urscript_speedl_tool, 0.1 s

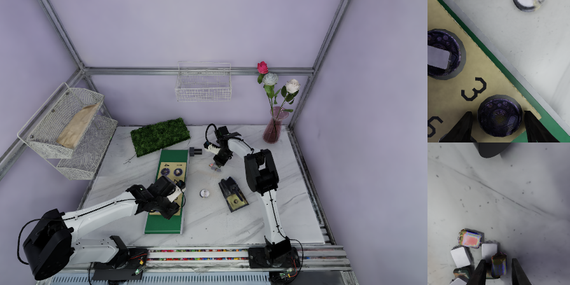R 32 879 585, -24 96 14, 54 1 84, 27. L -183 833 319, 22 94 24, 73 1 -69, 57. Camera 897, 0 77 63, 100 0 0

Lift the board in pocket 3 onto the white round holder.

speedl(in_tool([0.000, 0.000, 0.000, 0.00, 0.00, 0.00]), a=5) # right
rq_move(181) # right
speedl(in_tool([0.000, 0.000, 0.000, 0.00, 0.00, 0.00]), a=5) # left
rq_move(156) # left
